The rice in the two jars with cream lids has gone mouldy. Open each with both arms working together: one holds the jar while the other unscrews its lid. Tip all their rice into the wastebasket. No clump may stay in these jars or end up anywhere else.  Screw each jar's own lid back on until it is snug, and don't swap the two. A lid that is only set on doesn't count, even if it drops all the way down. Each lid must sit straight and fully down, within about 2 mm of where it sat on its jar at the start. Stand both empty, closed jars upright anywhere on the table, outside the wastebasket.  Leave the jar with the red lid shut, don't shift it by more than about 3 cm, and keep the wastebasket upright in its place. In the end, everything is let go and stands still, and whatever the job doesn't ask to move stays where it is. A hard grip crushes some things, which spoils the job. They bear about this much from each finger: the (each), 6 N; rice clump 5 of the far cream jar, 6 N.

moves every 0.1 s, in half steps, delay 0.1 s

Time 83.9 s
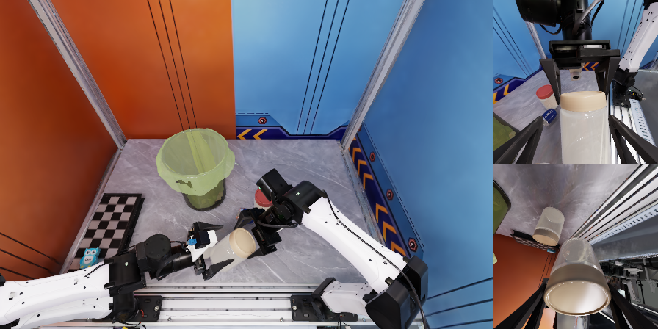C551 R495666311436573478546514412083 L483660311590518539537513408093

R490486503512494509490 L431598457474508540500
R492486505512494509490 L439616458472510545500
R492488505510496508490 L445622458469510548500
R498506506514494490490 L460626464470512546500
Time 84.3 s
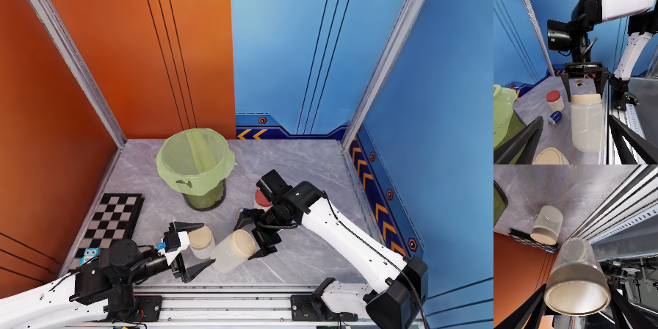C551 R495666310435573477548516414083 L472652307591511541539514409093

R504526506518492475490 L476624472470510544500
R510542508521490461490 L494626476471512543500
R517554517523492451490 L500624477472512541500
R524560522525494445490 L500616477473512537500
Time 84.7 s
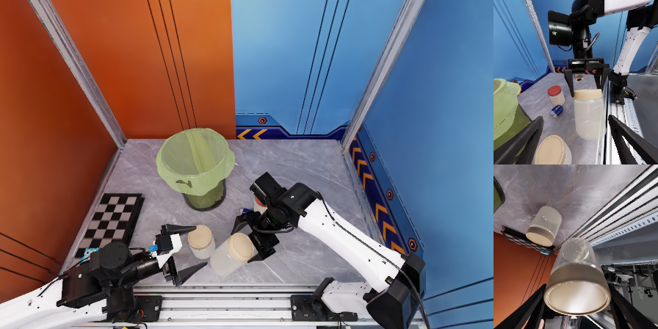C551 R494668309443579478556518419083 L468653306590515541539514409093

R528560521526494442490 L500612478473512537500
R532558523528494442490 L500608478474512535500
R535558526529494440490 L498594482478508530500
R538556529529494440490 L496572483483506523500
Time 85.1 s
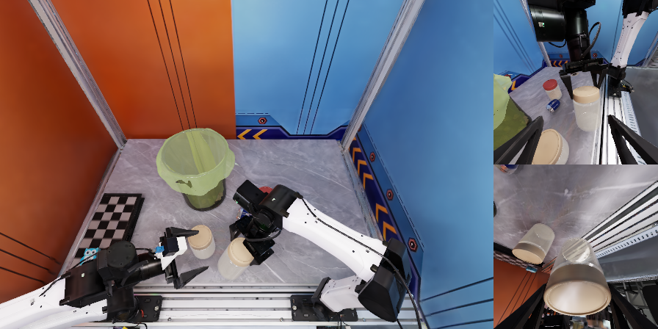C551 R495677308464592483566511425083 L469660305589524537536512407093

R538554529530494439490 L495544490488504515500
R536552529526498448490 L496522494495502509500
R535548526523500455490 L497510497
R535542526520504465490 L498504499
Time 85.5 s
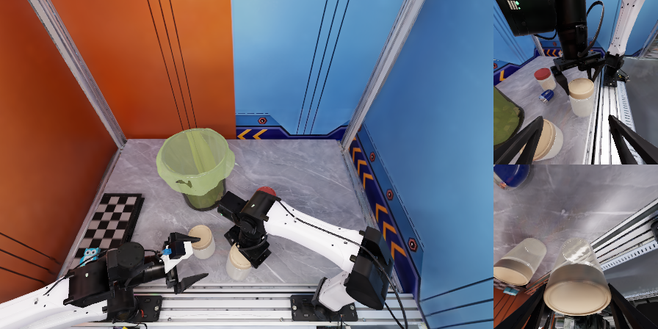C551 R496684309485598490573504432083 L468667303588534533532509406093

R534540523516504468490
R533534521514506473490 L501496503
R532534518511506476490 L501496503
R530532516510508478490 L501496503
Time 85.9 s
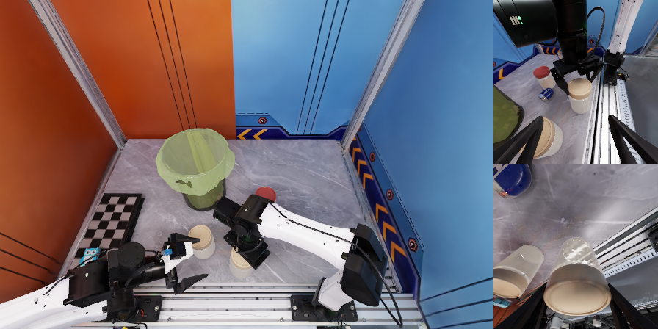C551 R496688310491599494574502433083 L468668303588535533532509406093

R529534515510506480490 L500496504
R527534514510506480490 L501496503
R527534514509506482490 L501496503
R526528516507506481490 L502496501
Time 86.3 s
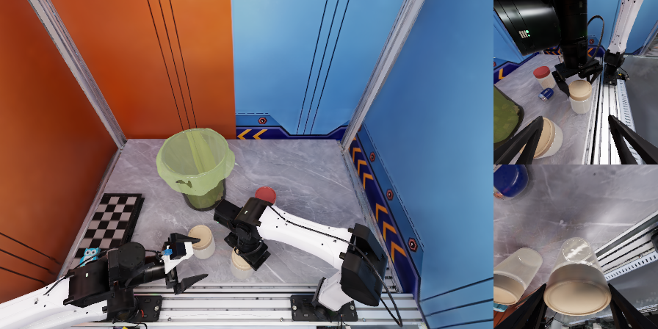C551 R497691310492599494574502433083 L468668303588535533532509406093

R526522516507508481490 L501496503
R526518516507508481490 L500496500
R529516515507506481490 L499496502
R529516513507506481490
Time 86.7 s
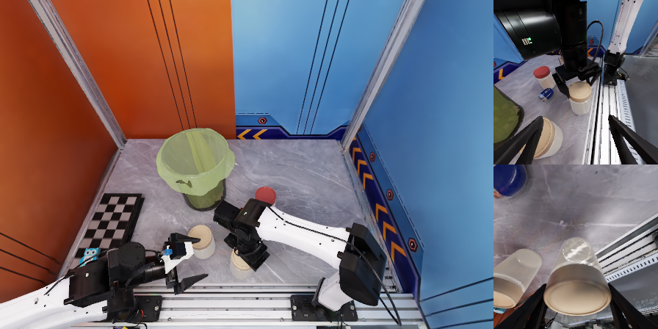C551 R496692310492599494574503433083 L468668303588535533532509406093

R529516513507506481490
R529514513507506481490
R526510510506506485490
R519504505504504489490
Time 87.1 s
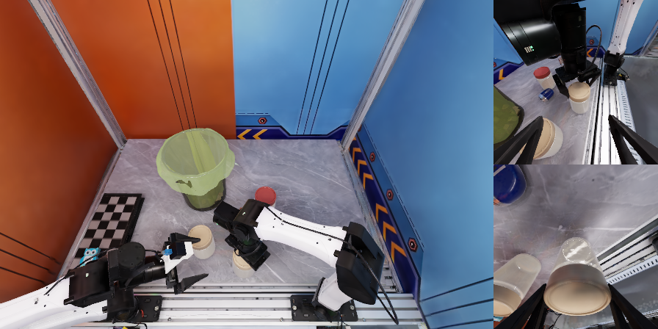C551 R498693311496600496573500432083 L468667303588534533532509406093

R512502502503502493490
R506500500
hold
hold
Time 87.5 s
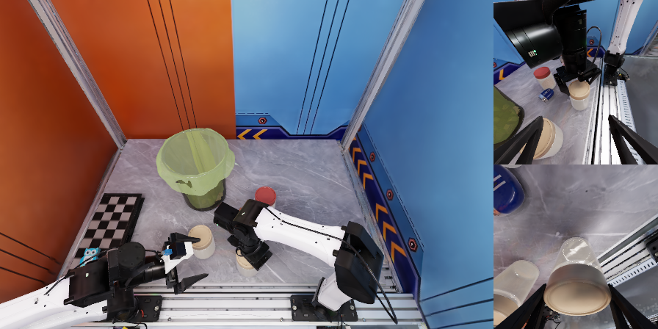C551 R500694312500600498572499431083 L468667303588534533532509406093

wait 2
R498504499
R498510499
R498510499499500502514
R496508500499500502511
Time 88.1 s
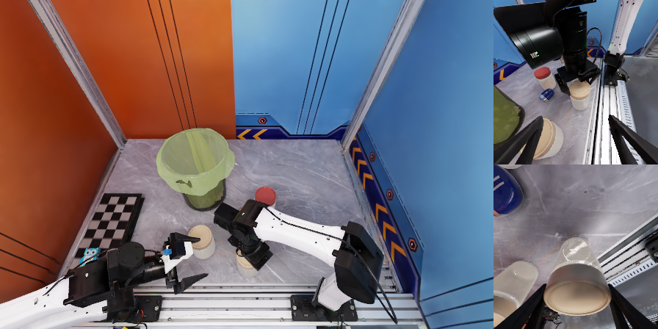C551 R501694312501600498572498431084 L468667303588534534532509406093

R493504502501500503509
R493504502
R493504502
R493504502
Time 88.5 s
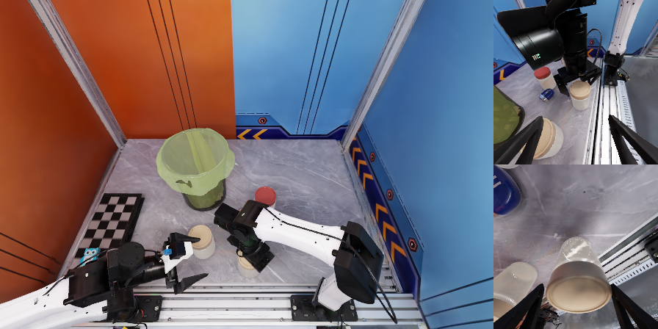C551 R501695312501600498572498431093 L468667303588534534532509406093

R496490500
R498474499
R498444499
R498418499
